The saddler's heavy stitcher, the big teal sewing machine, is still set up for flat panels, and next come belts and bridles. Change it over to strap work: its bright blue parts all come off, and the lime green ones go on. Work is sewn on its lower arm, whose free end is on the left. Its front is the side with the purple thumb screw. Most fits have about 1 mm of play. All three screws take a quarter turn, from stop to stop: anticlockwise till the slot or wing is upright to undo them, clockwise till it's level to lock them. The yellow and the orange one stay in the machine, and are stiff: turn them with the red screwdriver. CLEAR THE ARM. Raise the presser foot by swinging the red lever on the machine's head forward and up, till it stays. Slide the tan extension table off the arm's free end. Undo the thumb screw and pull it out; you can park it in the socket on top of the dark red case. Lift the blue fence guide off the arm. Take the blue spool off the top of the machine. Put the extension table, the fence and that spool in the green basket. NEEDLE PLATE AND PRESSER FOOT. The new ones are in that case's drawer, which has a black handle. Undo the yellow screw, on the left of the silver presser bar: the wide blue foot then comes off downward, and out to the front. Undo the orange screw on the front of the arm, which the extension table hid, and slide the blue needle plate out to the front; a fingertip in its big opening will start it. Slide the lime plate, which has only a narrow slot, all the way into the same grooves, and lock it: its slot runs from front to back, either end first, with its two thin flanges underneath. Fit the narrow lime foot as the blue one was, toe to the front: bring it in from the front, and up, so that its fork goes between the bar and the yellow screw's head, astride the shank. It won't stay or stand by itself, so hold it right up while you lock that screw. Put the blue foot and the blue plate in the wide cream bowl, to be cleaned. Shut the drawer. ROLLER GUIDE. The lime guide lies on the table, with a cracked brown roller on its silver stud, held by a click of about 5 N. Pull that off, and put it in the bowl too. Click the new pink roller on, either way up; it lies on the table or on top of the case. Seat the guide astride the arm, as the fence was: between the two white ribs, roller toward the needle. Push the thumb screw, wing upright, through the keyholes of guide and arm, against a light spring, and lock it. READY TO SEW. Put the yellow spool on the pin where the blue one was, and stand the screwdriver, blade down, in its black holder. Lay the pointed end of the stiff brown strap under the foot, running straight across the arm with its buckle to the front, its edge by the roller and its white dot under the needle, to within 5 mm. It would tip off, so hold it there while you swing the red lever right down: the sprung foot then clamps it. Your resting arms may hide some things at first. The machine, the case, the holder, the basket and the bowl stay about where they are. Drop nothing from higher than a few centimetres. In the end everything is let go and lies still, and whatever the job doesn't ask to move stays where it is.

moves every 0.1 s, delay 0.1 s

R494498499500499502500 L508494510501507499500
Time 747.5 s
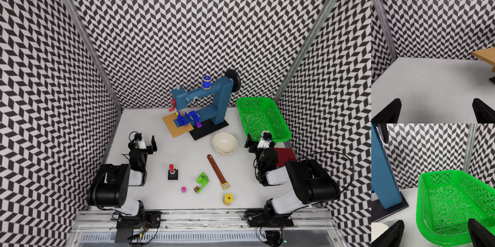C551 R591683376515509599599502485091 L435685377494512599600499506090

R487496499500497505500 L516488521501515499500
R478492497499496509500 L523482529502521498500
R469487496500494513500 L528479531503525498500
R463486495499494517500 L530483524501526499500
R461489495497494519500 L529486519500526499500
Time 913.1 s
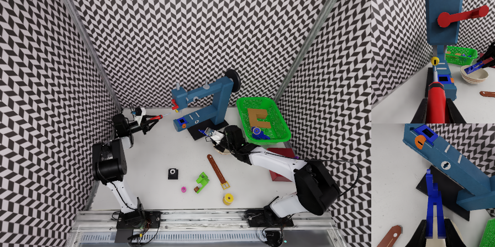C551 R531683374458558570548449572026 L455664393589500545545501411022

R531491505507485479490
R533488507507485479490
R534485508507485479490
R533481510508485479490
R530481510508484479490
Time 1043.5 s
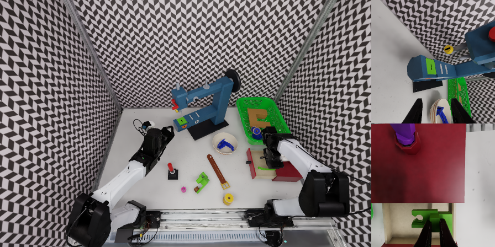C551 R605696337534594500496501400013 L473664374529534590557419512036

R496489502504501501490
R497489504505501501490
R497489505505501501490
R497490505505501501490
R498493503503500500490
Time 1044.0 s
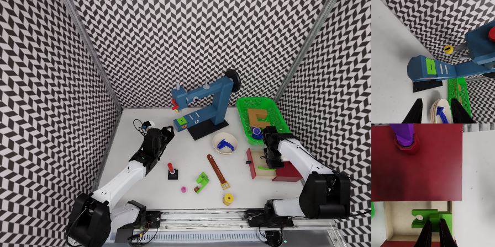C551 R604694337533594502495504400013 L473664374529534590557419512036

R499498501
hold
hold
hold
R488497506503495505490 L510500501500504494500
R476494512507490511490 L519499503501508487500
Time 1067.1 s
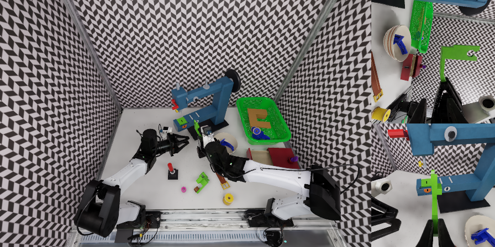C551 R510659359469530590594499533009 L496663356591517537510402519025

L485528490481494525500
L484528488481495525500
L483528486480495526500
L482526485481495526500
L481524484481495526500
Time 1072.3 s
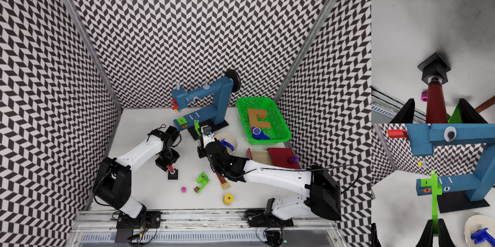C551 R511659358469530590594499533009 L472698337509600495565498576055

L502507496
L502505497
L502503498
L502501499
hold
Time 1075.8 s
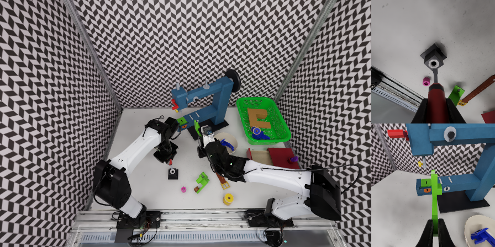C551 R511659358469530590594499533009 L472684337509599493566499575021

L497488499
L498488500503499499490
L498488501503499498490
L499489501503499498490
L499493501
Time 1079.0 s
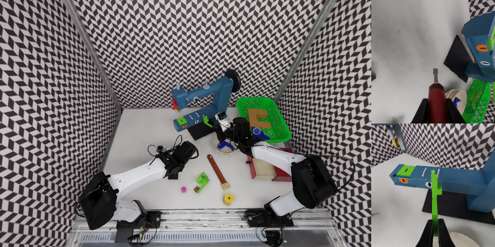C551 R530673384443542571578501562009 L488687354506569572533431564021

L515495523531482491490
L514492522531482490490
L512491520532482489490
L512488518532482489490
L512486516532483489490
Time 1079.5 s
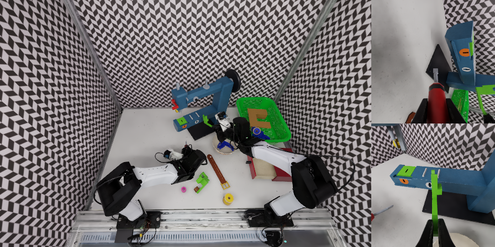C551 R530673384443542571578501562009 L494690361495541591520411542021

L513482513531483489490
L513481510531482489490
L510481508528481489490
L509481507526481487490
L503479509520482487490
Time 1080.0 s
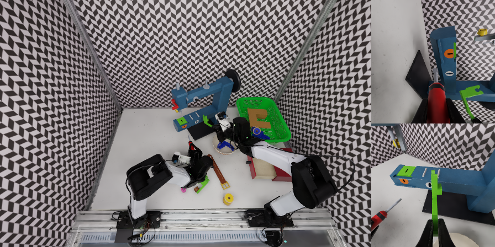C551 R530673384443542571578501562009 L500690366482515597512402518021

L497481509515485489490
L494485508510487491490
L493492508507490494490
L493499508504492497490
L494502507502494498490
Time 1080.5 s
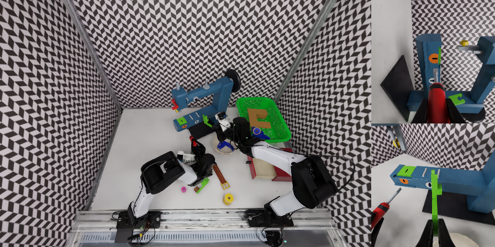C551 R530673384443542571578501562009 L501684371469503595502400503021

L496503507501495499490
L497503507501495499490
L498506506501496500490
L498508503
L498508500
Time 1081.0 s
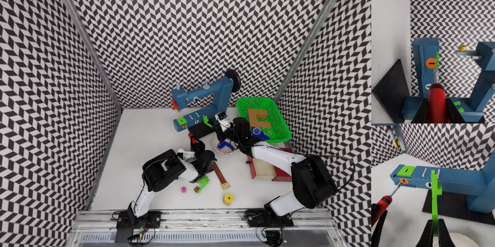C551 R530673384443542571578501562009 L500683374464502593500400502021

L498505499
L499504499
L499504499
L499504499
L499502499
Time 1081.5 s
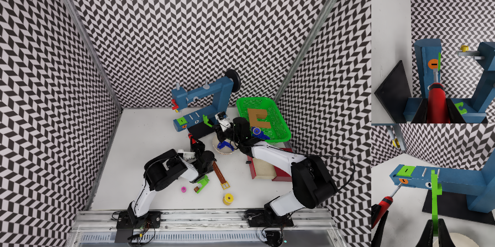C551 R530673384443542571578501562009 L500685374463501593501400502021

hold
hold
hold
hold
hold
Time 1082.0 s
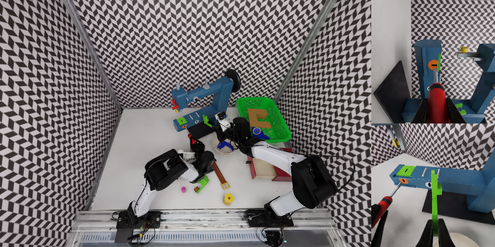C551 R530673384443542571578501562009 L500685374463501593500400501021

L499502502
L498502505498501501490
L498502505
L497502507
L498500508
L499498506
L501498504
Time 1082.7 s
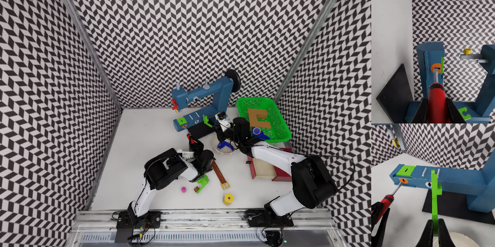C551 R530673384443542571578501562009 L498686375461502592502400503021

L502498503
L502497502
L502497502
L502497502
L501497502
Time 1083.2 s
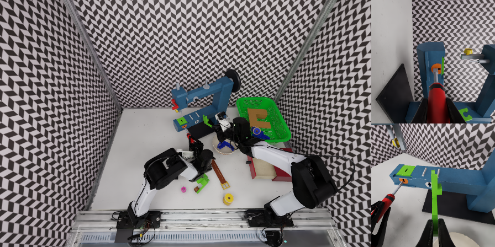C551 R530673384443542571578501562009 L498686376462502592502400503021

L501496502
L500496501
L500495500
L500495500
L500495500
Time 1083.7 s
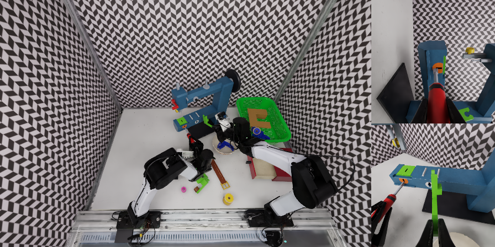C551 R530673384443542571578501562009 L498687376463503593502400504021

L500495500
L500496500
hold
hold
hold
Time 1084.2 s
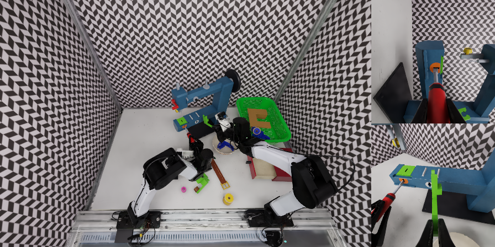C551 R530673384443542571578501562009 L498685376463502593501400503022

hold
L500501501
L499501502
L499501504
L498501504
L499501505
L499502504
L499502503
L500503502
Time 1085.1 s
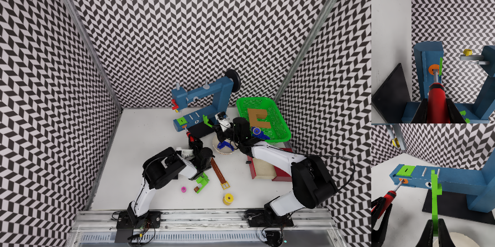C551 R530673384443542571578501562009 L497685378463502593500400502022

L500503501
L500503500
L500503500
L500503500
L500503500
L500503500
L500503500
L500503500
L500503500
L500503500
L500503500
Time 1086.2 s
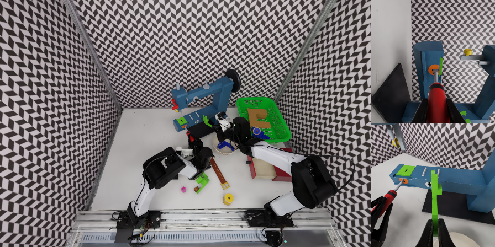C551 R530673384443542571578501562009 L497685378463502593500400503022

L500503500
L500502500
L500502500
L500502500
L500502500
L500502500
L500502500
L500502500
L500502500
L500502500
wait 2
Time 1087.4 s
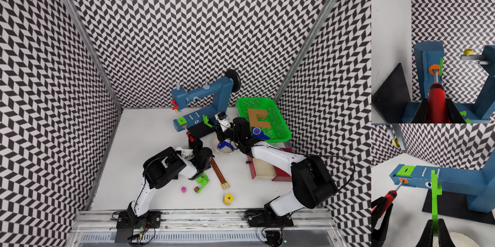C551 R530673384443542571578501562009 L497685378463502593500400503022

hold
L499500501497500508490
L499500501494500515490
L499500501491500521490
L499500502490501524490
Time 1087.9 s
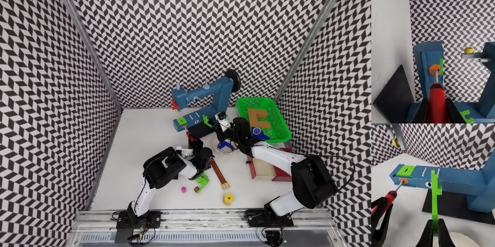C551 R530673384443542571578501562009 L497685378463502593510401506021

L499501502490501525490
L499501502489501527490
L499501502489501527490
L499501502489501527490
L499501502489501528490
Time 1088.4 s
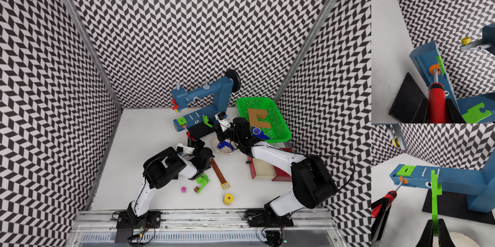C551 R530673384443542571578501562009 L497685378463502593538409517021

L499501502489501528490
L499501502489501528490
L499501502489501527490
L499501502489501527490
L499501502489501527490
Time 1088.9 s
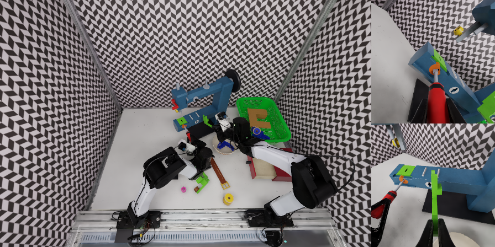C551 R530673384443542571578501562009 L497685378463502593564428528022

L499501502489501527490
L499501502489501527490
L499501502489501527490
L498501502489501528490
L498501502489501528490
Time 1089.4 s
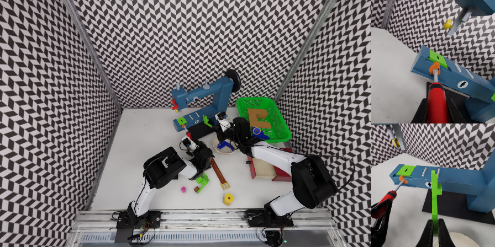C551 R530673384443542571578501562009 L497685378463503593581452534022

L498501502489501527490
L498501502489501527490
L498501502489501527490
L498501502489501527490
L498501502489501527490
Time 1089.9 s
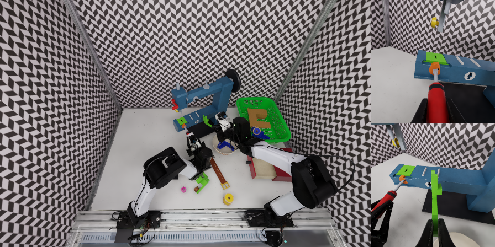C551 R530673384443542571578501562009 L497685378463503593592488537022

L498501503490501527490
L498501503490501527490
L498501503493501519490
L498500502495501512490
L498500503497500506490
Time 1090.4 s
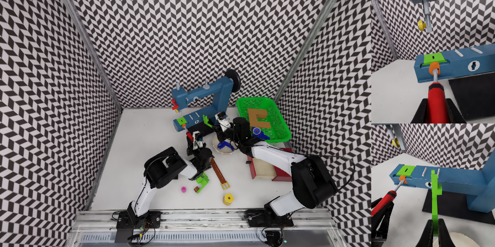C551 R530673384443542571578501562009 L497685378462502593592515537022

L498500503498500504490
L498501503498500504490
L498500503498500504490
L498500502498500503490
L498501502499500503490
L500500501501501496490
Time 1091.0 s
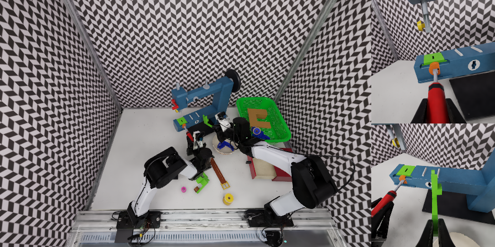C551 R530673384443542571578501562009 L497685378462502593592517537022

L501501499504501490490
L502501496505501487490
L504500493505501486490
L505500489504501488490
L507500484503501490490
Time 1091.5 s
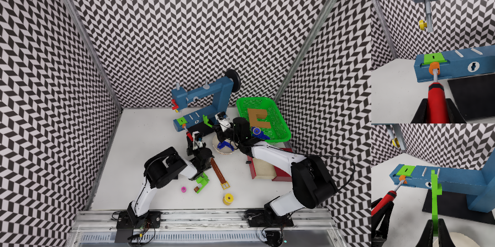C551 R530673384443542571578501562009 L497686378462502593592508537022

L507500482502500493490
L508500480502500495490
L508500479502501496490
L506499480502500495490
L503497482503499494490
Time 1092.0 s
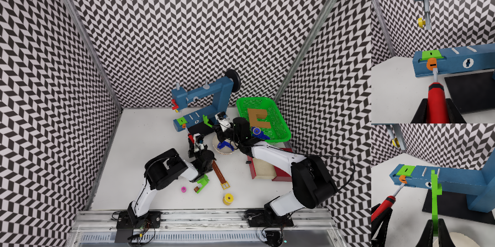C551 R530673384443542571578501562009 L500687375464503593593509535022

L503495482503498493490
L502494484504498492490
L501493486504498491490
L500491489505499491490
L500491490505499491490
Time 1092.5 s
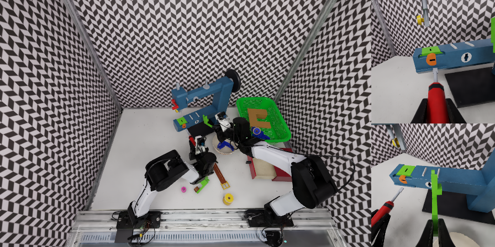C551 R530673384443542571578501562009 L500688372464504593593512535022

L500490490505499490490
L501490490505499490490
L501490492505499491490
L500490495504499493490
L499492498503499495490
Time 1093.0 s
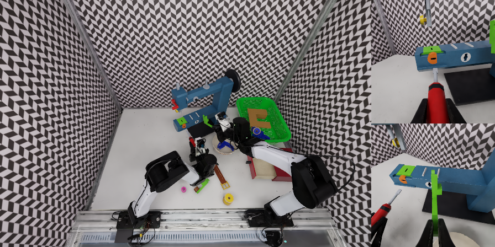C551 R530673384443542571578501562009 L501687370464503593593506536022

L499494499502499497490
L500498500
hold
hold
L501502500
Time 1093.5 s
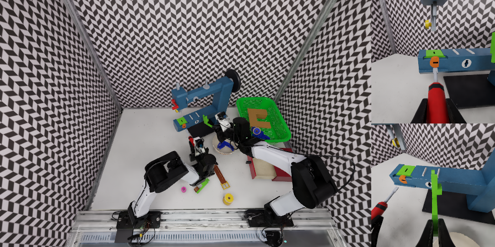C551 R530673384443542571578501562009 L500685370463502593593500537022

L501502500
L501502500
L501502500
L501502500
L500502500
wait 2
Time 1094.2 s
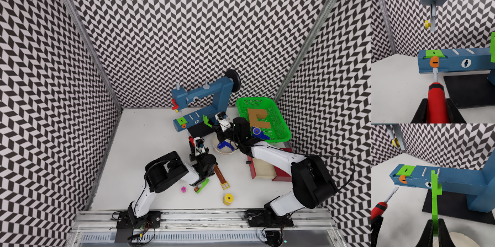C551 R530673384443542571578501562009 L500685370463502593593501537022

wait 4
L497496501500502498490
L494491502500503496490
L490480501500507493490
L488468502501509488490
L482464501501513484490
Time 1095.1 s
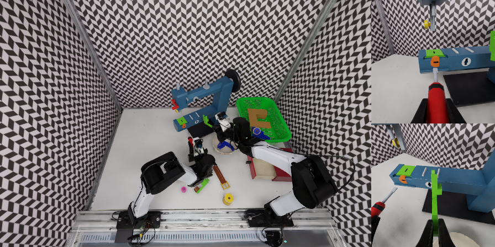C551 R530673384443542571578501562009 L499682368469504595595500531022

L478467502499515481490
L475478503496516481490
L477486505494518481490
L480496507492519481490
L481504508490519482490
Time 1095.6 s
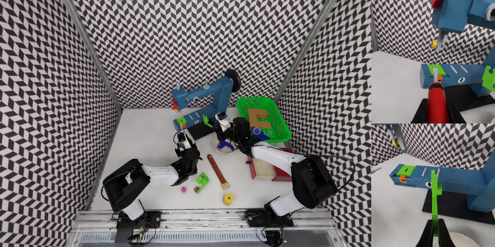C551 R530673384443542571578501562009 L488670369486509599596479516022

L485506509490520481490
L488505510490520480490
L491504510490520479490
L493501510491520478490
L496500509491520477490
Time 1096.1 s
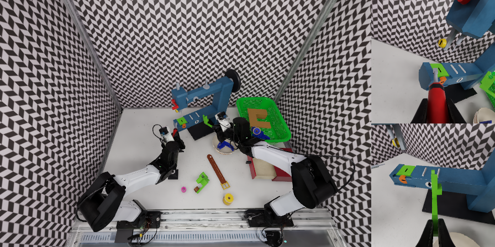C551 R530673384443542571578501562009 L477670374510521597590456500022

L497498508492519476490
R486498495503502502493 L500498506492518477490
R472496491506504504493 L501496504493516479490
R460494487508506506493 L502494503494515480490
R471492493507506506493 L504491501497511485490
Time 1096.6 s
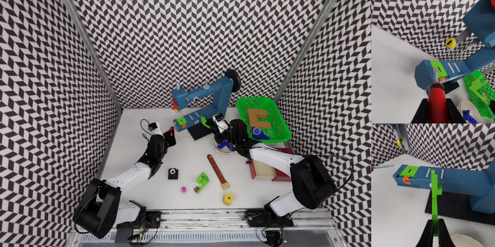C551 R522673380442540571578500563009 L473672378531526591576436493022

R475491498508509507493 L502489502497510485490
R475490500509512508493 L500489503497510485490
R470491498510513509493 L495489505496510484490
R461492494511511510493 L493488507495511483490
R463489497512513511493 L495489507494513482490
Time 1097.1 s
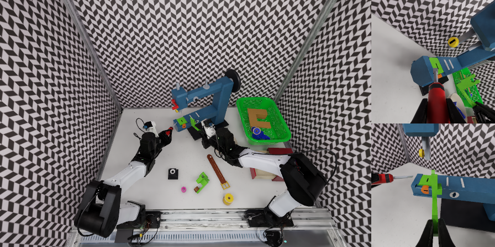C551 R507673375445530578581499558009 L470673378544527586564424491022

R471486502512513510493 L496487507495513484490
R477482509510512510493 L495484507496514482490
R482477515510510510493 L493482507496516480490
R487478521508508510493 L488479509496517478490
R490486522506506507493 L487474511497519477490
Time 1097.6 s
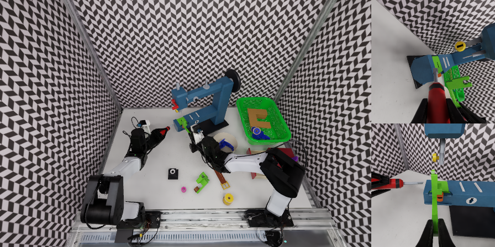C551 R497674376451520585587498550009 L464674381559526577546411494022

R491492521504504505493 L487469512499520477490
R491494521503503505493 L487466512500521477490
R493493515502502504493 L486468512499521477490
R497491511502502504493 L485470513498521478490
R499490507502501504493 L486475513497521481490
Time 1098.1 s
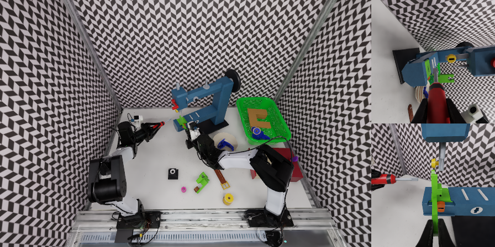C551 R494674381453518586588499548009 L457669388577511563518402496022

R498491505502501504493 L487479512496520484490
R498491505502501503493 L493482506498515489490
R498491505502501503493 L501485504499512493490
R499493504502501503493 L507487503500509496490
R500496503 L507489506501506497490
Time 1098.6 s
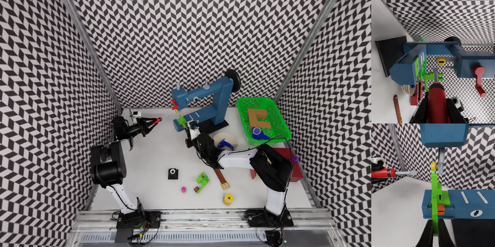C551 R493672382453515587588500548009 L454666391587502549502400500022

L507491507501504498490
L508493506502503499490
L508492507502502499490
L507492508
L507492509
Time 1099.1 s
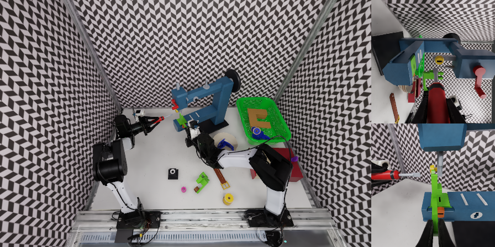C551 R493672382453514587588501547009 L458666392589501545500400501022

L504493509
L501493508
L498493508
L497493508
L497493508
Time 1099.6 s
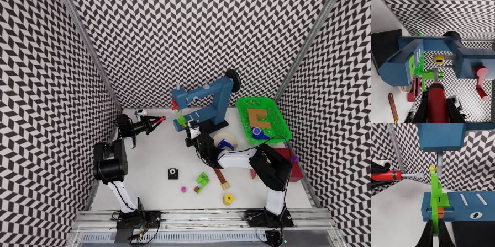C551 R493672382453514587588501547009 L460666393590500544500400501022

L498495506
L498497503
L499499501
hold
hold
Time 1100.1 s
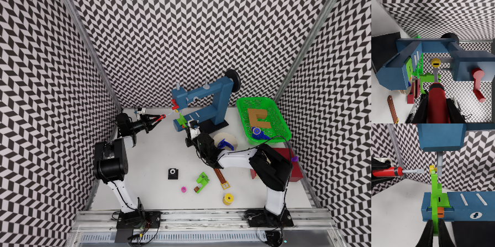C551 R493672382453514587588501547009 L459664394589500545500400499022

R499502502498500499493
R498505504497500499493
R497508505496500498493
R498515505494500497493
R498518504493499496493
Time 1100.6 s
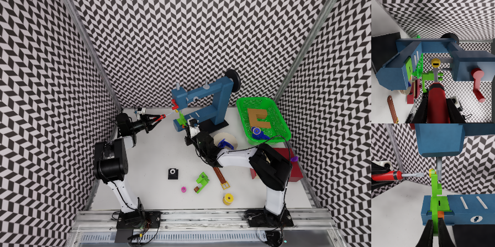C551 R493671384454514587588502547009 L459664394589500545500400499022

R497518504493499496493
R498515502494499496493
R497515502494498497493
R497515502494498497493
R497514502494498497493
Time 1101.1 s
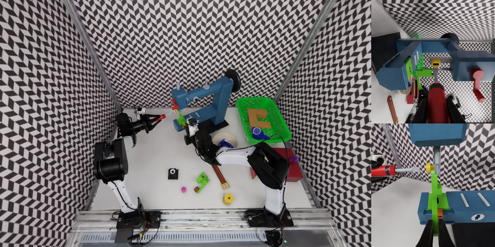C551 R492674386455519587589502546009 L459664394589500545500400499022

R498513500495498497493
R498510497496498498493
R498509497497498498493
R498508497497498498493
R498508497498498498493
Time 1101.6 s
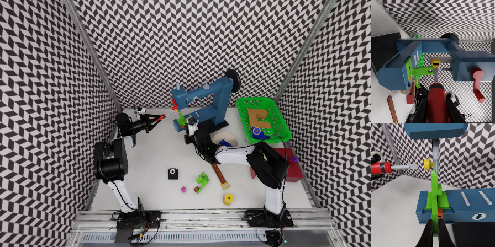C551 R492676387455522587589502546009 L459664394589500545500400499022

R498507497
R498505498
R499504499
R500503499
hold
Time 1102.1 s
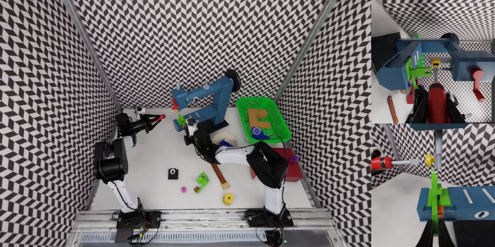C551 R492677386454524586588502547009 L459664394589500545500400499022

hold
R499501501
R498501503
R497501505
R496502507
R497502507
R498502507
R499502506
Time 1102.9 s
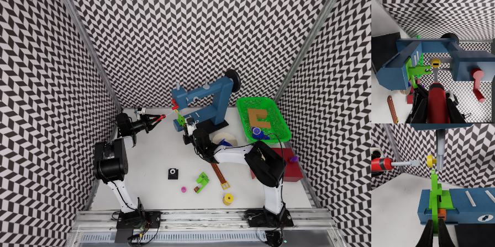C551 R490677388454523586588502547009 L459664394589500545500400499022

R500502504
R501502503
R501502502
R501502502
R501502502
R501502502
R501502501
